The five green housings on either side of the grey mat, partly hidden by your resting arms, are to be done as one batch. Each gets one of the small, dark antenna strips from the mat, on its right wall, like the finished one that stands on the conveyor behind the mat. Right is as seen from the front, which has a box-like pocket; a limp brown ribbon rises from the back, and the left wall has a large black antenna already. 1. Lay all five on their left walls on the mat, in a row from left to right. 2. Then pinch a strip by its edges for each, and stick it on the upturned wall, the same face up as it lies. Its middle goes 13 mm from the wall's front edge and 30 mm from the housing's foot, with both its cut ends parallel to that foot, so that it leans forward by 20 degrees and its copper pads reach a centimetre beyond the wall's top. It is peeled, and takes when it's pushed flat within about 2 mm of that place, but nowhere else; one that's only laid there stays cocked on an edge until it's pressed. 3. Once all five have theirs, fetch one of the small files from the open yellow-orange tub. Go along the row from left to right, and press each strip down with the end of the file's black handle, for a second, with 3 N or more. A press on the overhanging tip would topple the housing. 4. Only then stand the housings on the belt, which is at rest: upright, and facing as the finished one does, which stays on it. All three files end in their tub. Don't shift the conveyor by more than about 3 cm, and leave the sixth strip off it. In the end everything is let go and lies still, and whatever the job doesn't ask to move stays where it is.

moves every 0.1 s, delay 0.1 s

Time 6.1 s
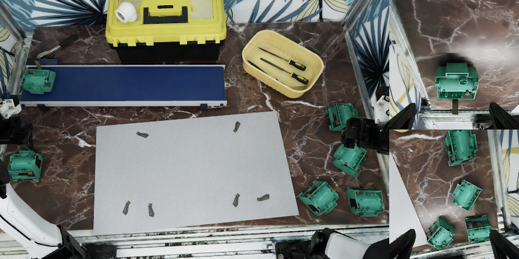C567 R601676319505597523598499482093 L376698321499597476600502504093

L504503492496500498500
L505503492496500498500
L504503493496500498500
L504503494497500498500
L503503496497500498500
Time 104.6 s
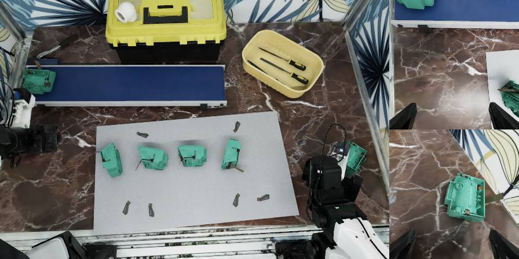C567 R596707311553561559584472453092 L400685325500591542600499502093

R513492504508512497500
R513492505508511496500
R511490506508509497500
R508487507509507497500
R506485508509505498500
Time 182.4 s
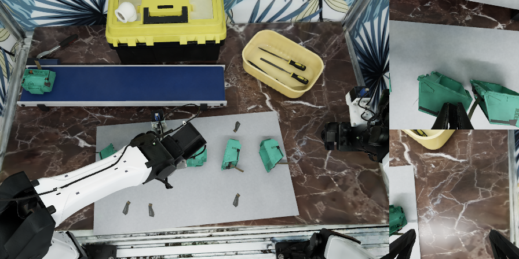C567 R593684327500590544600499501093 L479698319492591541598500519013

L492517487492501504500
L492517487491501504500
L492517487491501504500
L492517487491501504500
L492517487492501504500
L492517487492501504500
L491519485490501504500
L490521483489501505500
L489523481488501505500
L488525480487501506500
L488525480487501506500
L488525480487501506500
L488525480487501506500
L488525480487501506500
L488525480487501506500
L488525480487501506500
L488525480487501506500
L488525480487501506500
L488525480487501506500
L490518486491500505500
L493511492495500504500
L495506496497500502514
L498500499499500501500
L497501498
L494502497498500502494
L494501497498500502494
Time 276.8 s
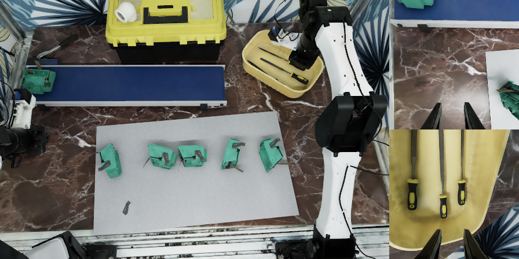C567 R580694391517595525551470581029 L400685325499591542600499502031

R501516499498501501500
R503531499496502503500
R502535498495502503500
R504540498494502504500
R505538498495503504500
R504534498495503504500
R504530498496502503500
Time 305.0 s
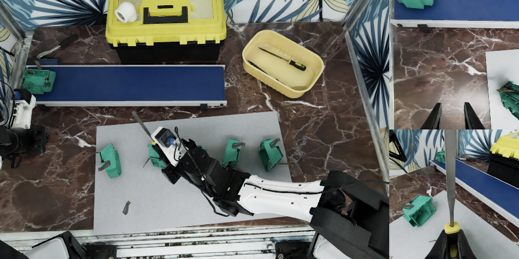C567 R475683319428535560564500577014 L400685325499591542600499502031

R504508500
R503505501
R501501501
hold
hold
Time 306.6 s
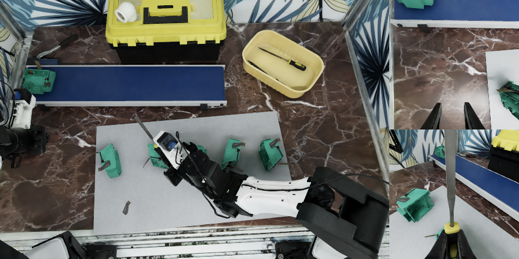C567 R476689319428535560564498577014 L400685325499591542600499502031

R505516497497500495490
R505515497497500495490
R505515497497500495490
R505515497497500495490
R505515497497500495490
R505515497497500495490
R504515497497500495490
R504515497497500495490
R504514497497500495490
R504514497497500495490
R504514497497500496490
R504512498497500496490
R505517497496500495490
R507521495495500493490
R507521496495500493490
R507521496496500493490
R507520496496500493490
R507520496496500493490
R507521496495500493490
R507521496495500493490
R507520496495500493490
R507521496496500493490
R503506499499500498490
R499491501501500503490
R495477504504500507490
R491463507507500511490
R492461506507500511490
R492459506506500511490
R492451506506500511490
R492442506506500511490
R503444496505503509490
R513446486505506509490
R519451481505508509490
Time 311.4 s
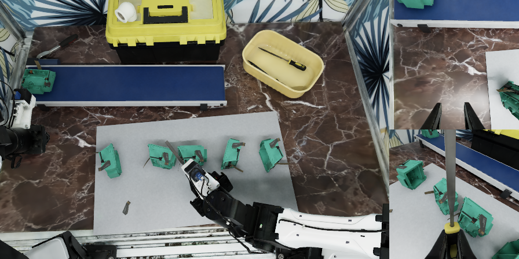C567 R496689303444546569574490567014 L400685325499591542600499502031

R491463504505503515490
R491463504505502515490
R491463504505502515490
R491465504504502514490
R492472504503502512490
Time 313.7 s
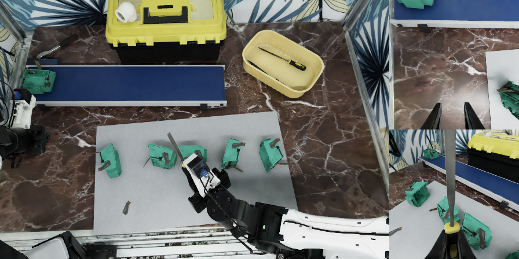C567 R494680304440535572576498564014 L400685325499591542600499502031

hold
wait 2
R502500515500498501490
R505500529
R505500532501497501490
R503496531502496502490
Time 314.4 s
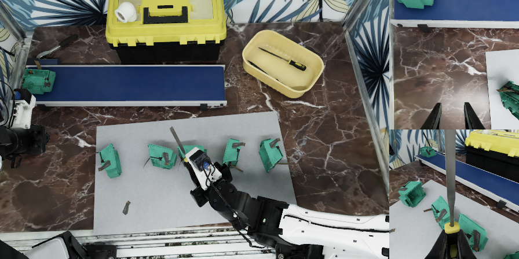C567 R496681310442537573578498563014 L400685325499591542600499502031

R500493526502495503490
R499491524503496504490
R500491522503497504490
R498492515503496503490
R497497508502496503490
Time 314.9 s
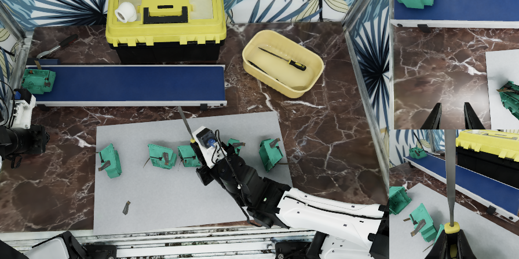C567 R499682321442537573578498563014 L400685325499591542600499502031

R496500503502497502490
R496503501502497502490
R498505500
R499506499
R501508499501499501490
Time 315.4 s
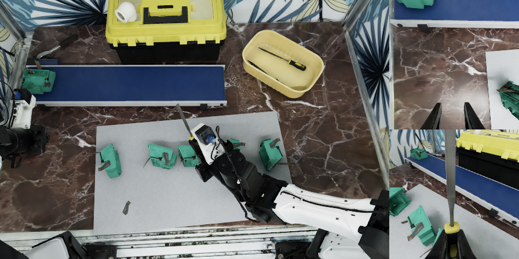C567 R498683322440536572577499564014 L400685325499591542600499502031

R503511498
R503509498
R503507498
R502504499
R503503499
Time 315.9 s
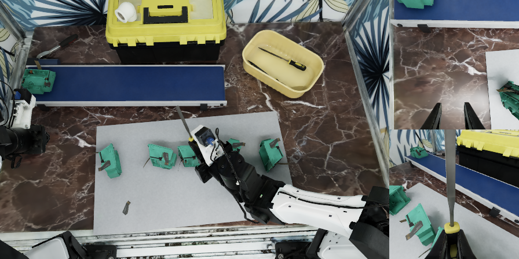C567 R498685322440535572577499564014 L400685325499591542600499502031

R503503498
R503504498
R503503499
hold
hold
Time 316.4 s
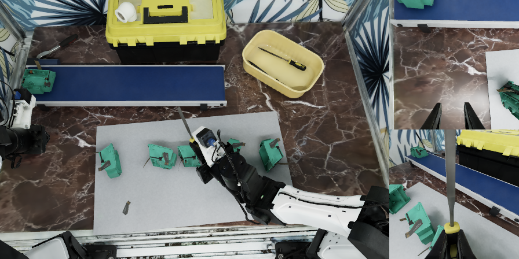C567 R498686322440535572576499564014 L400685325499591542600499502031

hold
hold
R500503499
R499505500
R499507500
R499508500
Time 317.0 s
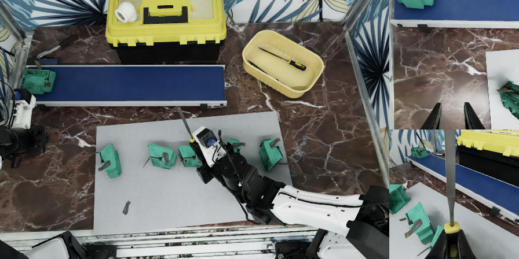C567 R498686322440535572576499565014 L400685325499591542600499502031

R500509499
R500508499499500499490
R500506500
R501507499
R502509498498500497490
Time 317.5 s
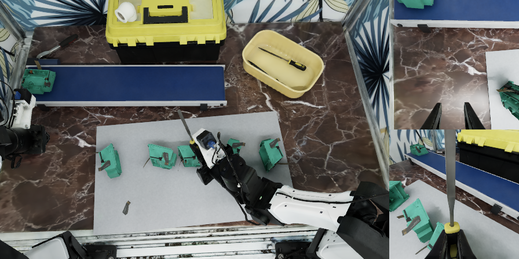C567 R498689322440535572576498565014 L400685325499591542600499502031

R503512497497500496490
R504515497496500495490
R504515496496500495490
R504515496496500495490
R504515497496500495490
R504515497496500495490
R504515496496500495490
R504515496496500495490
R504514497496500495490
R504514497496500495490
R504513497497500496490
R503512497497500496490
R503512497497500496490
R504513497497500496490
R504514497497500495490
R504514497497500495490
R504514497497500495490
R504514497496500495490
R504514496496500495490
R504514497497500496490
R504514496497500495490
R504514497497500495490
R504514497496500495490
R501500500500500500490
R498487502503500504490
R494474505506500508490
R491461508509501512490
R492460508509501511490
R492458508509501511490
R492449507509501511490
R491440507509500511490
R505443500507507510490
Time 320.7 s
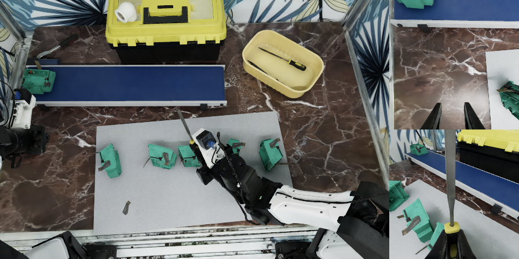C567 R498688322440536571576498565014 L400685325499591542600499502031

R518449494506514508490
R519459493506515507490
R524472492504518506490
R527480495503519505490
R527479495503519506490
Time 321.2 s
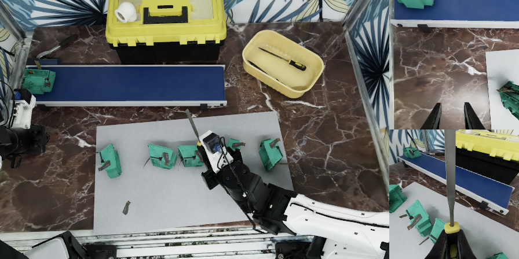C567 R504682317449538577582495557014 L400685325499591542600499502031

R522473499504517508490
R517474501505515509490
R513477501505512510490
R510478501506510510490
R507476502506509511490
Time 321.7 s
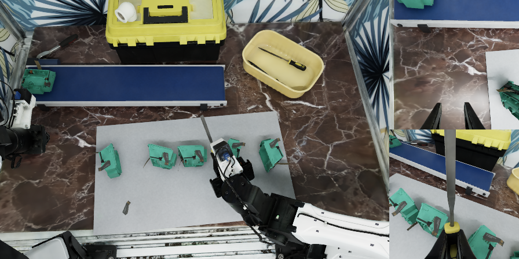C567 R513685314463542582589491545014 L400685325499591542600499502031

R504473503506509512490
R503472503506509513490
R503473503506508513490
R502472504507507513490
R499472504507506513490
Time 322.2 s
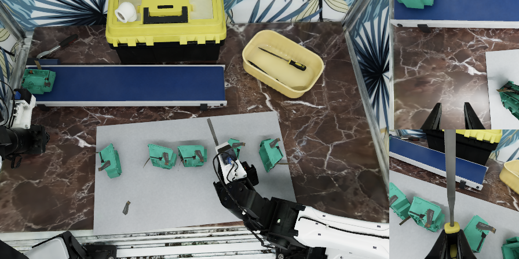C567 R516687313469544584591489540014 L400685325499591542600499502031

R497471505507505513490
R495470506507504513490
R495470506507504513490
R494469506507503513490
R493471506507503513490
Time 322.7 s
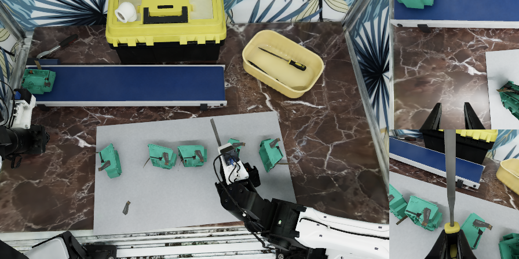C567 R517686313470542586592490537014 L400685325499591542600499502031

R493476505506502511490
R493482504504501508490
R494488503503500506490
R495491502502500504490
R497494501
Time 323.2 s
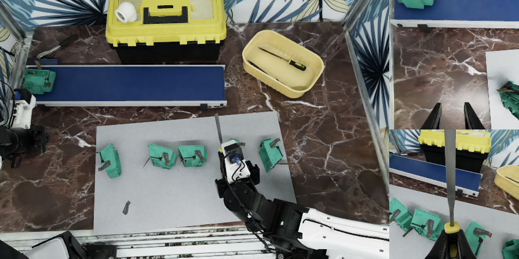C567 R516681314469536588594496535014 L400685325499591542600499502031

R498498500
hold
hold
hold
R501502500
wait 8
R507502513499498499490
R514502526499496500490
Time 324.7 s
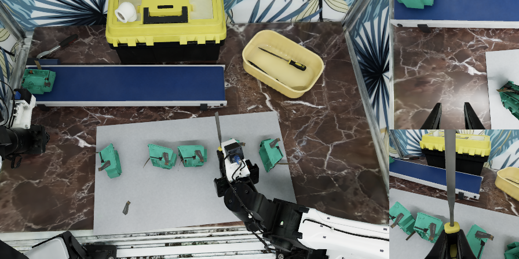C567 R515680314468535588594498535014 L400685325499591542600499502031

R512501525500496500490
R510500521501495501490
R506501516501494501490
R509502518501495501490
R509502517501497501490
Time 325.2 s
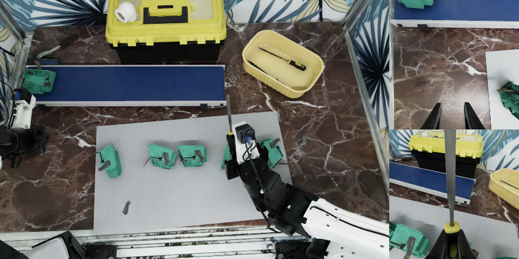C567 R523679325470535589594498533014 L400685325499591542600499502031

R503503510501496501490
R498509503500495500490
R496513499500496500490
R497515498500497500490
R498515498
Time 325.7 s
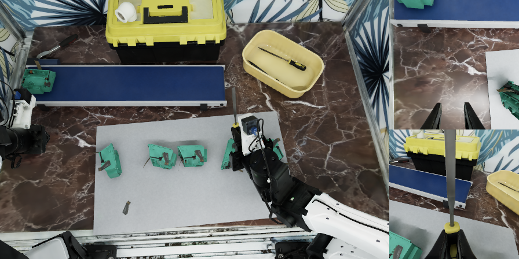C567 R525680329469535589594498534014 L400685325499591542600499502031

R498512498500498500490
R499511498
R499511498
R499511498
R499508498
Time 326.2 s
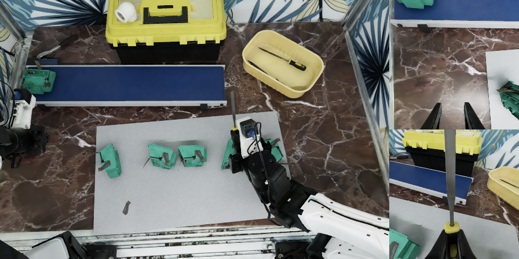C567 R525684329469535588594498534014 L400685325499591542600499502031

R499505499
R499503499
R499504498
R500505498
R500505498
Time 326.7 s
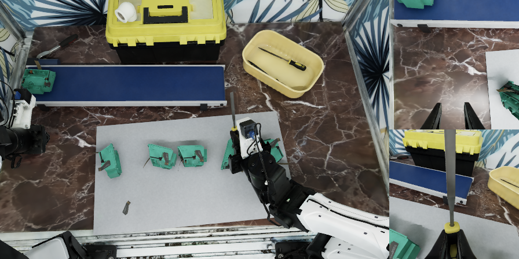C567 R525685329469535588594498534014 L400685325499591542600499502031

R500505498
R500503499
hold
hold
R499501501
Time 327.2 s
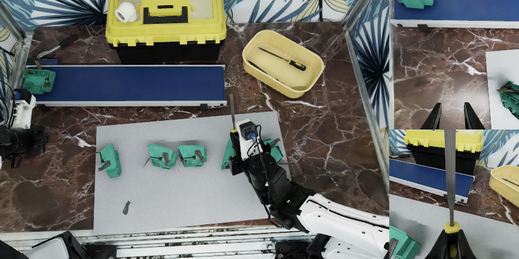C567 R525686328467535588594498535014 L400685325499591542600499502031

R499504501
R499506501
R500507500
R501508499
R501508499499500500490
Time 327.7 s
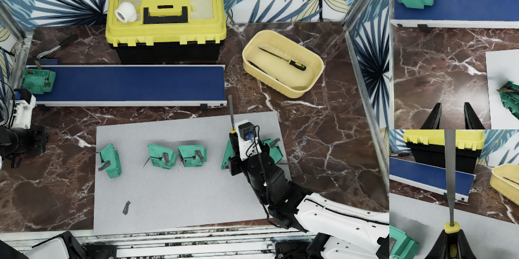C567 R524688328467536588593498536014 L400685325499591542600499502031

R501505500
R501506499498500499490
R502509498497500498490
R503512496496500497490
R503514496496500496490
R503513496496500496490
R503513496496500496490
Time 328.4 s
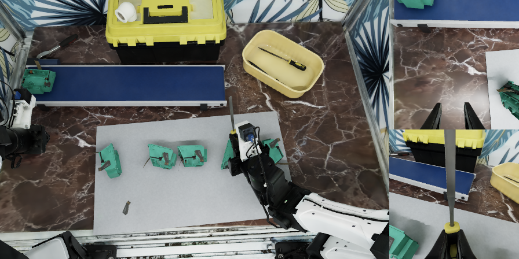C567 R525689329467535588593498536014 L400685325499591542600499502031

R504513495496500496490
R504513495496500496490
R504513496496500496490
R503513496496500496490
R503513496496500496490
R504513496496500496490
R504512496496500496490
R503512496496500497490
R503511496496500497490
R503510496497500497490
R505516495495499495490
R506521493493499494490
R506520493493499494490
R506520493493500494490
R506520493494500494490
R506520493494500494490
R506520493494499494490
R506520493493499494490
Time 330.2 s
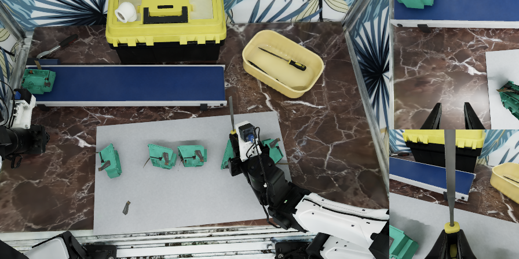C567 R525689329467535588593498535014 L400685325499591542600499502031

R506520493493499494490
R506520493493500494490
R503508497497500497490
R501496501501500501490
R498485504504501504490
R495473508508501507490
R495471507508501507490
R495470507507501507490
R495461507507501507490
R495453507507501507490
R504453497507507502490
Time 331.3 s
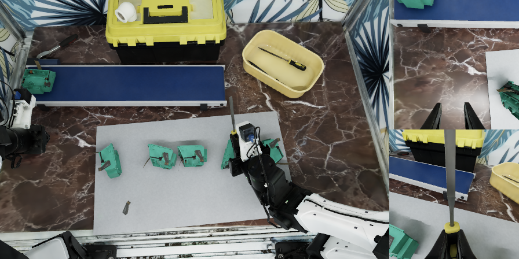C567 R525689328468537587593497535014 L400685325499591542600499502031

R512454489508513499490
R512460490508513500490
R517466492507516500490
R518468495507517500490
R515465494508516502490
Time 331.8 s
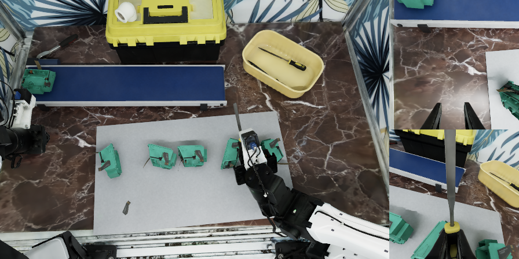C567 R531687321482542589595484527014 L400685325499591542600499502031

R512463497509515504490
R510465500509514506490
R507468501509512508490
R503469502510510509490
R501469503510509511490
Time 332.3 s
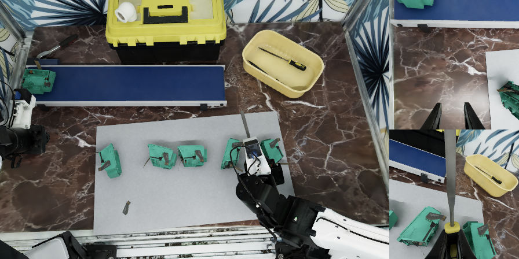C567 R536687317494543590595474518014 L400685325499591542600499502031

R499470504510508511490
R499471503510508511490
R498471504509507511490
R496471505509506512490
R494470507509506513490
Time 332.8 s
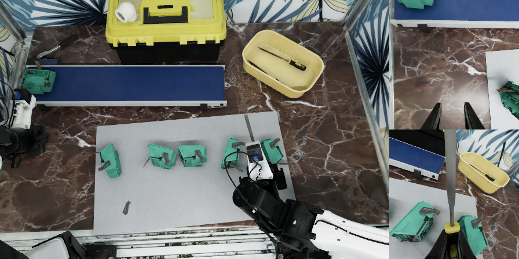C567 R539688315501542591595470513014 L400685325499591542600499502031

R492469508510505514490
R491468508510504514490
R490468509510504513490
R490470508509503513490
R491476507507502511490
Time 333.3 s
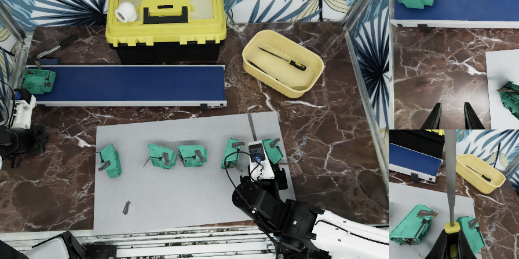C567 R539685315502539592596473510014 L400685325499591542600499502031

R495486504504501507490
R497495502502500503490
hold
hold
hold
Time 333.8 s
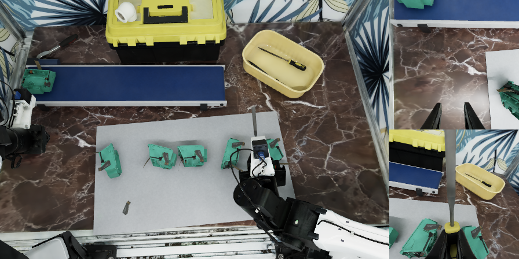C567 R537679317500534594598482506014 L400685325499591542600499502031

R500503499
R500503499
R500503499
R500503499
R500503499
R501503499
R501502499
R501502499
R501502499
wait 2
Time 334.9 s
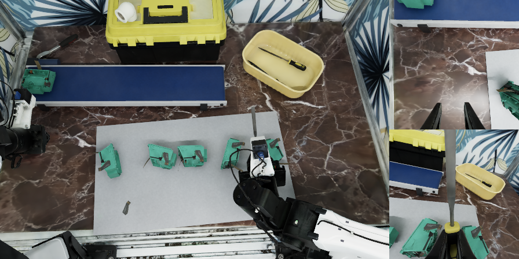C567 R537680317500534594598481507014 L400685325499591542600499502031

hold
R509501512500498501490
R519501523500496501490
R519500524500496502490
R515496524501495503490
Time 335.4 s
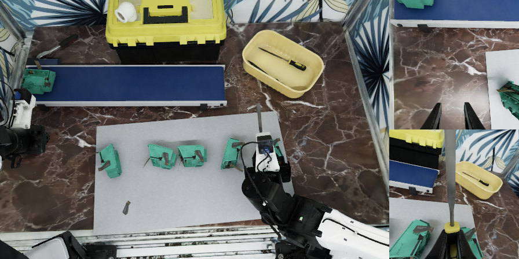C567 R543681321503536593598480505014 L400685325499591542600499502031

R508495521502494503490
R512496521503496503490
R511496518503496503490
R505494514503496503490
R498498509503496503490
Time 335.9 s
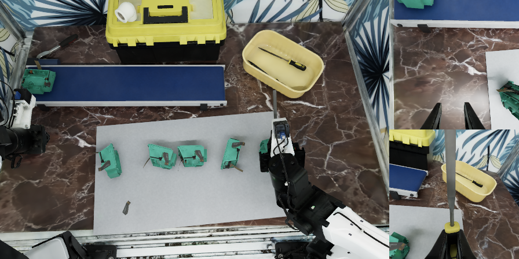C567 R551682328503536593598480504014 L400685325499591542600500502031

R495503504503496503490
R495506502502497502490
R497506502502498502490
R497503503502498503490
R498504503502499503490
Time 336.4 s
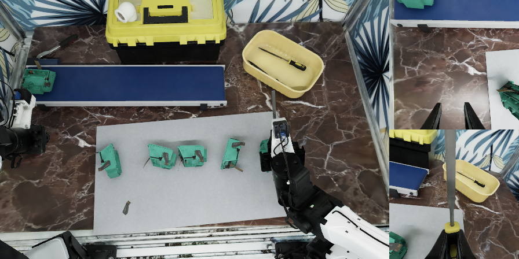C567 R551685329501536593598480507014 L400685325499591542600500502031

R499505502502499503490
R499503502
R499500502502499503490
R498496503502499503490
R498496503502499503490
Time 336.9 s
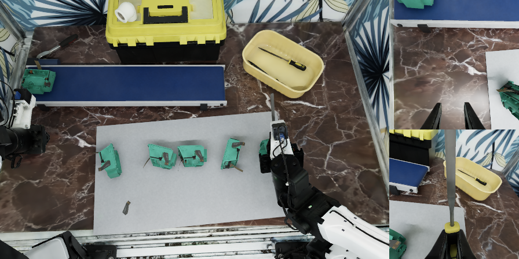C567 R551687329500537593598480508014 L400685325499591542600500502031

R498496503502499502490
R498496503502500502490
R499497502
R499498502
R499498501
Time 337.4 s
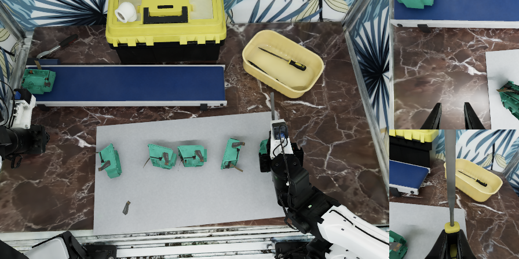C567 R551686329500536593598481508014 L400685325499591542600500502031

hold
hold
R500502501501500501490
R499504501
R500507500
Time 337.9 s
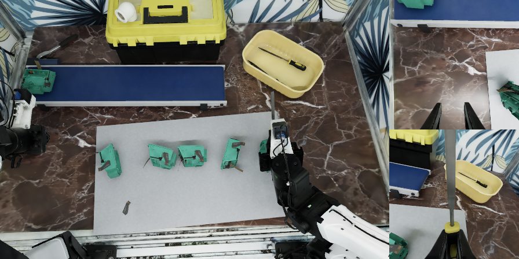C567 R550686330499535594598482508014 L400685325499591542600500502031

R500508500
R501508499
R501508499499500500490
R501506499
R501506498498500499490
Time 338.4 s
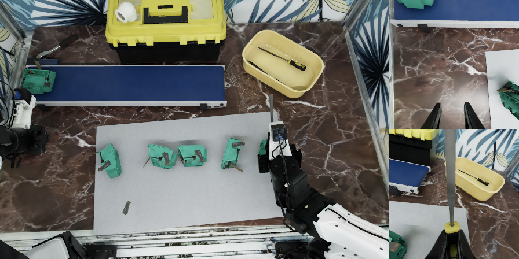C567 R550689330499535594598482508014 L400685325499591542600500502031

R502509497497500498490
R502512495496499498490
R502512495496499498490
R502512495496499498490
R503512495496500497490
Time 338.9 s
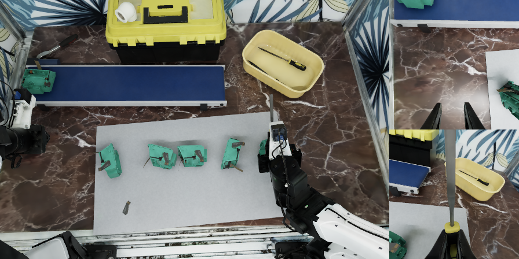C567 R550689330499535594598482508014 L400685325499591542600500502031

R503512495496500497490
R503512495496500497490
R503512495496500497490
R502512495496499497490
R502511496495500497490
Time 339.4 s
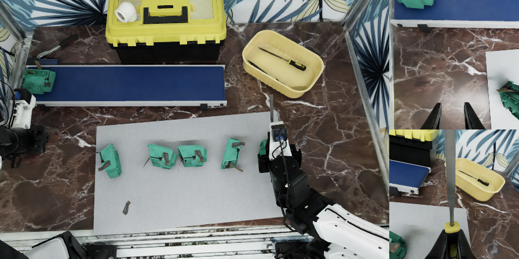C567 R550689330499534594598482508014 L400685325499591542600500502031

R502511496495500497490
R502511496495500497490
R502510497496500498490
R503509497496500498490
R502509497496500498490
R502508497497500498490
R502509497496500498490
R502508497497500498490
R502509496496500498490
R503512495495500497490
R503511495495500497490
R503512495495500497490
R503512495495500497490
R503512495495500497490
R503511495495500497490
R503511495495500497490
R503512495495500497490
R503513495495500497490
R502502499499500499490
R501491502503501502490
R499481506507502504490
R497473509510502506490
R498471509510502506490
R498469508509502505490
R498460508509502505490
R498452508509502505490
R497452510510502506490
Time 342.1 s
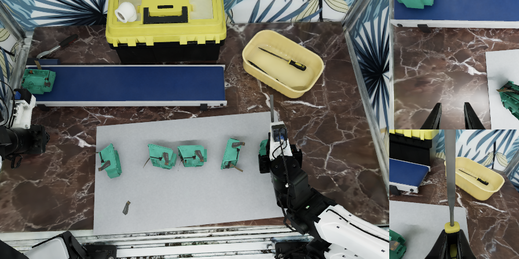C567 R551689329499536593598481508014 L400685325499591542600500502031

R497457511511502507490
R497466510510502506490
R497468509511502506490
R496465510512502507490
R496464511513502508490
